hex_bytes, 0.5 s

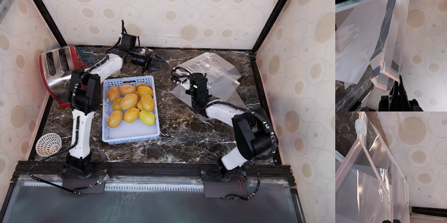R 141 779 595, 3 40 92, 35 -86 37, 1. L -18 767 657, 94 34 3, 31 -89 34, 41. Camera 940, 1 89 46, 100 -2 0

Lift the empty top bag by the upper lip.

81686178784E918771FFF84581F8787FC8007EA936
